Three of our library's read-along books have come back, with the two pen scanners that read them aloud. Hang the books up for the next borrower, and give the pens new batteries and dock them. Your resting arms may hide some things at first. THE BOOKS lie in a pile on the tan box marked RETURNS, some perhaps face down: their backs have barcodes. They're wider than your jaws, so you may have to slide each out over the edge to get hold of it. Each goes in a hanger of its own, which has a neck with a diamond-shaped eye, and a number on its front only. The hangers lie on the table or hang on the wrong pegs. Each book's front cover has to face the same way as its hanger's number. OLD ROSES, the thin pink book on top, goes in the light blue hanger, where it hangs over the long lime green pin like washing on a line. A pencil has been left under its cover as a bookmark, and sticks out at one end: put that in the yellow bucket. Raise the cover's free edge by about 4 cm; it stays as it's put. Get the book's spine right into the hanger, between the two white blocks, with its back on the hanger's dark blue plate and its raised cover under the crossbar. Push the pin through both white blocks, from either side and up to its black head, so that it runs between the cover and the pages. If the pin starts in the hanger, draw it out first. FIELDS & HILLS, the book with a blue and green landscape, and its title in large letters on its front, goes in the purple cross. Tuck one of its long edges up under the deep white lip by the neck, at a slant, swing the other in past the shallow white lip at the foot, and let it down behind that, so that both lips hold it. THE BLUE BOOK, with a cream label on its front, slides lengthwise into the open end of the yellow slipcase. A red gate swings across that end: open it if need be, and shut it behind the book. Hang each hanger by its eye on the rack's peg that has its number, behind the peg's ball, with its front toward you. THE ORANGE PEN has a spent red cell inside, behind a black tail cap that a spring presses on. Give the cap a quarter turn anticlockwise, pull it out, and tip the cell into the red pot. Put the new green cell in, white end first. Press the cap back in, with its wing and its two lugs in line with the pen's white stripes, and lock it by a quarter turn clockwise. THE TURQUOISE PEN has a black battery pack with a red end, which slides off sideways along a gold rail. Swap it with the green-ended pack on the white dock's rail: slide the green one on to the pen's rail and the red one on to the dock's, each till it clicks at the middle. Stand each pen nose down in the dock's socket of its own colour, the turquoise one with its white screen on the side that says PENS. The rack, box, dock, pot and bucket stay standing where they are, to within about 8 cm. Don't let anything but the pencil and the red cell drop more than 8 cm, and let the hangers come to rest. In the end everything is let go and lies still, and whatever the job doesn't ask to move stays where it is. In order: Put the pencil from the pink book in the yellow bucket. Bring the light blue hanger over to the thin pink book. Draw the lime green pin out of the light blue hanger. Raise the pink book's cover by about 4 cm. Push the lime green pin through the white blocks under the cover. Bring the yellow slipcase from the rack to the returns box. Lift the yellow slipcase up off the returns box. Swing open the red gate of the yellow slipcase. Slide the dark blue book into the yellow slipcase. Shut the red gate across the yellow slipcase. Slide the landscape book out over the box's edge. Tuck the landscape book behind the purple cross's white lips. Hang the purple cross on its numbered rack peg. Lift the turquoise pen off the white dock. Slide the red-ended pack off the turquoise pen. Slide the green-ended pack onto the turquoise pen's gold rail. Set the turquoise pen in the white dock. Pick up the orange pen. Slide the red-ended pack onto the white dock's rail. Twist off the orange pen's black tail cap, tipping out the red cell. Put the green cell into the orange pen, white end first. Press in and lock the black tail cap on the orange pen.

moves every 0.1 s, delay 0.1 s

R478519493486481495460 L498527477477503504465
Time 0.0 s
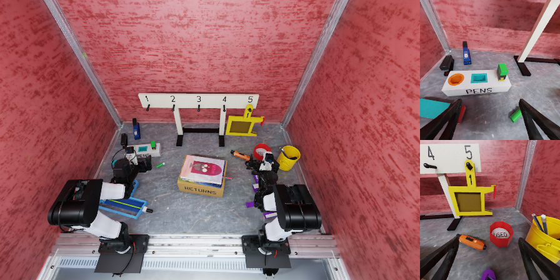C551 R565684373510506599599505489095 L408697381503534594600493499096

R456537485471463490460 L496553453455507507465
R449532477468454488460 L493549443447508509481
R449523472469452488474 L491539441447509509500
R453518467471453489483 L491531438448510509500
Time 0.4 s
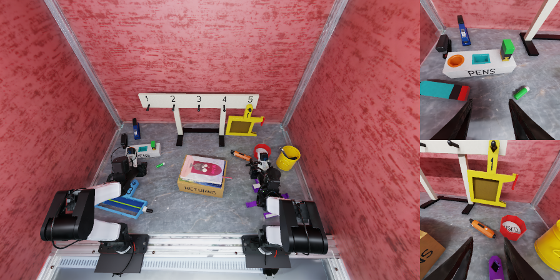C551 R557687370485524596598496517041 L406704373503562579600498498061

R454516460471454490495 L491525434449510508500
R457512453472454492500 L490518432450510508500
R460506448473455493500 L489513431450510507500
R465500446475456494500 L487510430449510507500
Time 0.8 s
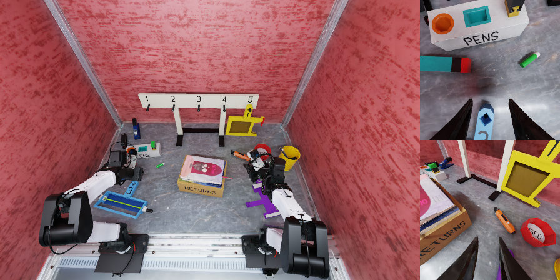C551 R545687364453548574582493557030 L403708360502589546599503489061

R467497445476456495500 L486507429449510507500
R467500450477458496500 L486504436452509506500
R466500454478459497500 L486500444456509505500
R461501457480459498500 L489499462470506503500
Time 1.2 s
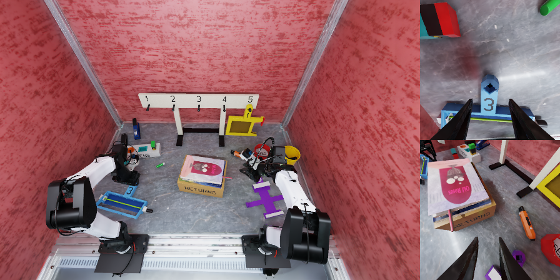C551 R537685355435565540553500585030 L399711347498600504598503480061

R458500460480460499500 L493497475482504502500
R469499467485472500500 L497496482490502501500
R483497474490484502500 L498497488493501500500
R495495479493493502500 L498497491495501500500
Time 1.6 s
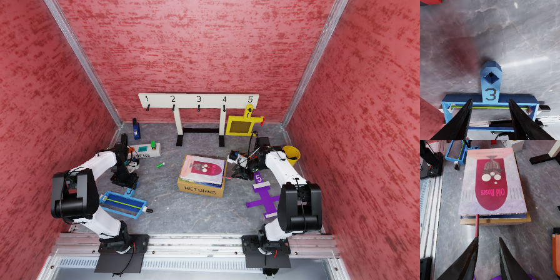C551 R526687348430571506520512597030 L398711342496599489597501476061

R498494486495497503500 L498497491495501500500
R498493490496498503500 L498497491495501500500
R498493492496499503500 L498497491495501500500
R498493494497500503500 L498498492496500500500
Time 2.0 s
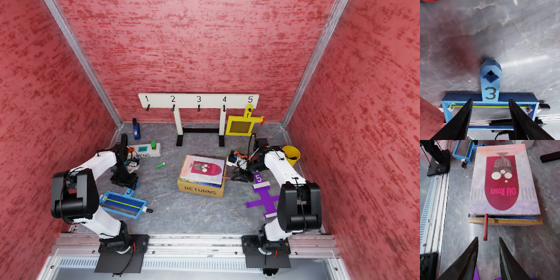C551 R526687345430572501515514598030 L397711341496599488597501476061

R498494497498500503500 L499499495497500500500
R499496499 L499500497
R499498500
hold
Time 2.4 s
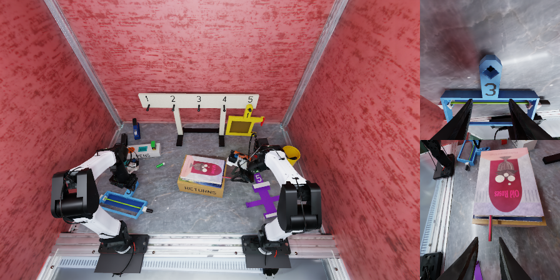C551 R525685344428570499515517597030 L397710339496599485597500475061

hold
hold
R494507505501502499500 L499509503502500501500
R488513509502503500500 L498518505503500501500
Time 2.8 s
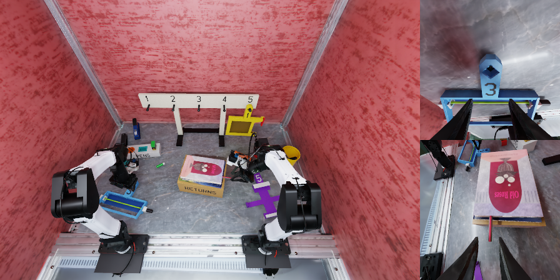C551 R525685344428569499515517597030 L397710339496599485597500475061

R483519507501503500500 L498527502
R480524502499502500500 L498531497501500500500
R485520499498501499500 L499524495500500500500
R490515498498501499500 L499516497500500500500
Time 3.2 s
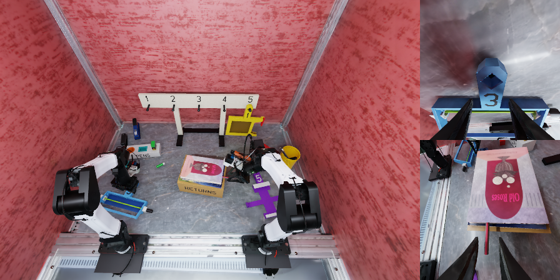C551 R521689345428569500516516597030 L396717338496599484597500476061

R495511498 L500509499
R497510498 L500506499
R498509497 L500505498
R498508498 L500505498
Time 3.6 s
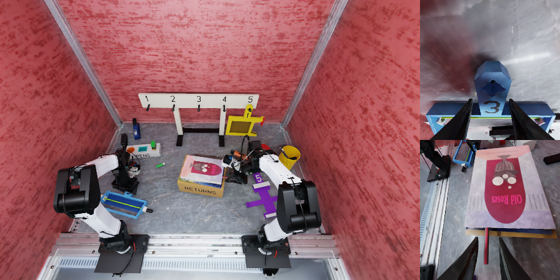C551 R519691345427569501517517597030 L396719338496599484597500476061

R499508497 L500505498
R499508497 L500505498
R499507497498500499470 L500504498500500500460
R500505499499500499470 L500502499500500500460
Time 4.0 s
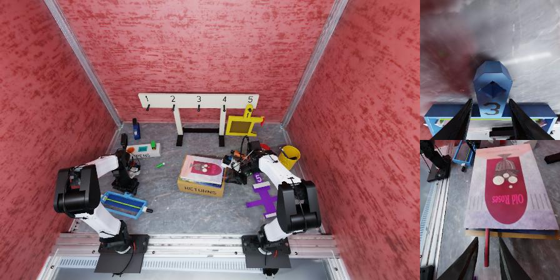C551 R519691345427569500517517597021 L396720338496599484597500476052

R501504500499500499488 L500501500500500500460
R501503500499500499495 L500501500500500500467
R501503500499500499495 L500501500500500500467
R501503500499500499495 L500501500500500500467
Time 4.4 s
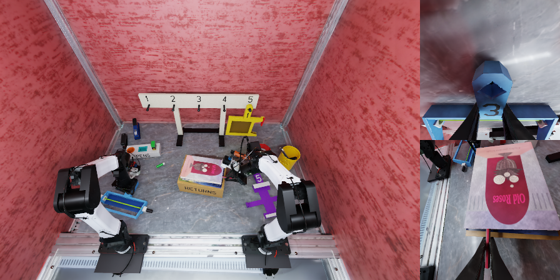C551 R519692344427569500517518597005 L396720338496599484597500476034

R501503500
R501503500
R502497499 L501491498
R502490497498500498495 L501481496498500500490
R502484498499500498495 L501473498499500500490
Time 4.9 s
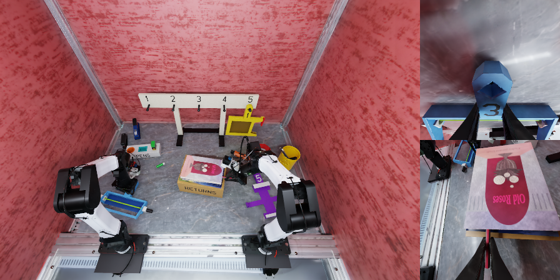C551 R518692344427569500516518597005 L396720338496599484597500476034

R502478500 L500465501501500500490
R501480502 L500469502
R500483502 L500476500
R500488500 L501484497
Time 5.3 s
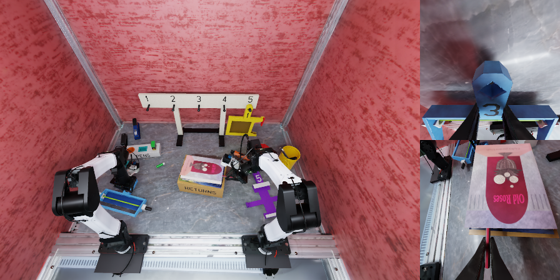C551 R519689344429570498517520596005 L396715339496599485597500476034

R500489500 L501487497
R500489502503500501495 L501487499
R499489502504500501495 L501488499
R499490502504500501495 L500489500
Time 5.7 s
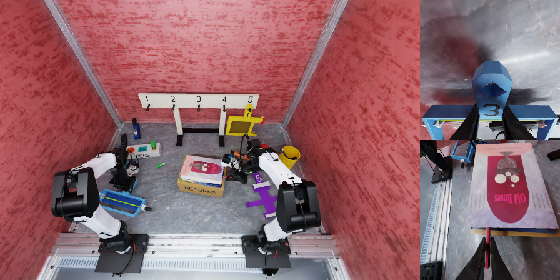C551 R519689344429570497517521596005 L396713338496599483597500476034

R499491502503500501495 L500492500
R500492502503500501495 L500496500
R500495501
hold
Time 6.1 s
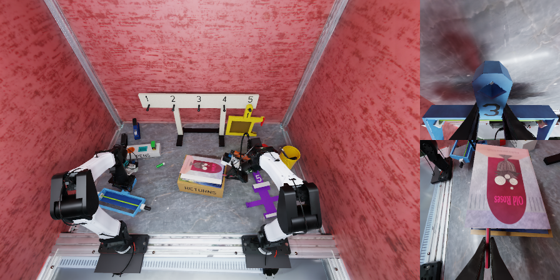C551 R519687344429570499517518597005 L396711338496599484597500476034

hold
hold
hold
R499506487499500499495 L521500495500489499490
R499511475499500497495 L542501488501478499490
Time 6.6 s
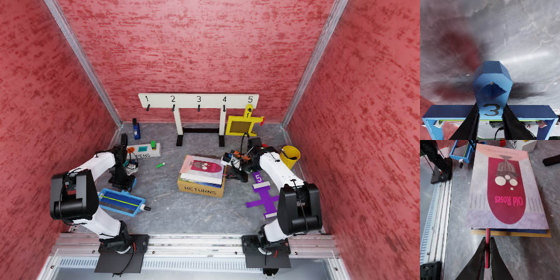C551 R519686344429570500517518597005 L396711337496599484597500476034

R506512456498499491495 L553499479500477499490
R512510446498497486495 L555499470498479498490
R535497455501494474495 L533500477497485499490
R556488465503491464495 L516502485497491499490
